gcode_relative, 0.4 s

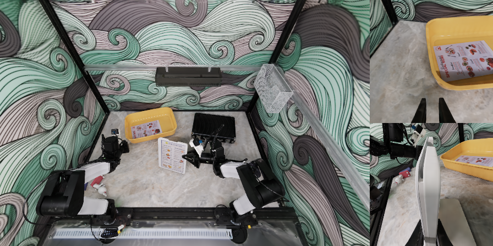R 267 -54 145, 23 95 -21, 89 -29 -34, 14. L 377 322 109, 84 13 -52, 17 -99 2, 15. Camera -127 -56 888, 64 0 -76, 0 -100 0

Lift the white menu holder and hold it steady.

T1 G91 G1 X19.0 Y-12.1 Z11.9 A-8.5 B-19.2 C-9.7 S0.0
T2 G91 G1 X-18.8 Y-75.3 Z39.8 A-12.1 B9.7 C3.0 S13.8
